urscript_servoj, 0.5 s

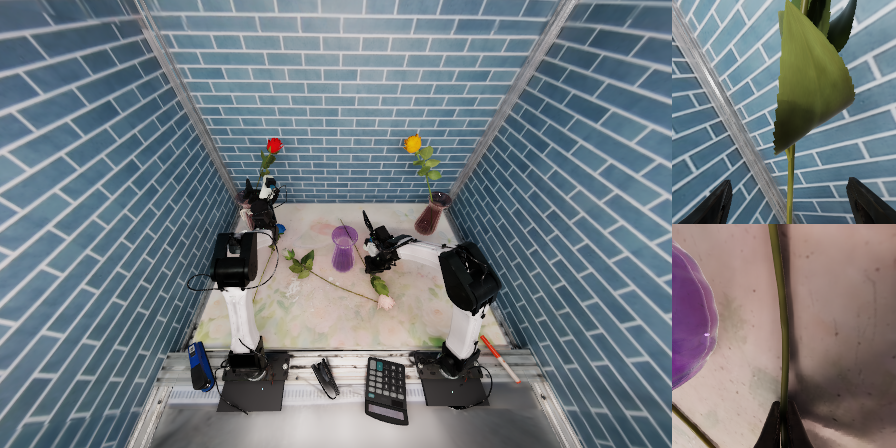R joints 26 114 71 -34 -17 14, 335 -87 15, 5 35 -93, 25 -91 -33, 4. L joints 1 127 79 68 -19 35, 607 372 274, 89 33 32, 45 -77 -45, 84. Camera -57 61 803, 64 -1 -77, -1 -100 1
servoj([0.4575, 1.9896, 1.2336, -0.6009, -0.2953, 0.2427]) # right
rq_move(244) # right
servoj([0.0226, 2.2205, 1.3720, 1.1920, -0.3244, 0.6120]) # left
rq_move(25) # left

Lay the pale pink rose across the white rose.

servoj([0.4583, 1.9913, 1.2356, -0.6042, -0.2963, 0.2395]) # right
rq_move(182) # right
servoj([0.0275, 2.2453, 1.4345, 1.1469, -0.3218, 0.6036]) # left
rq_move(157) # left
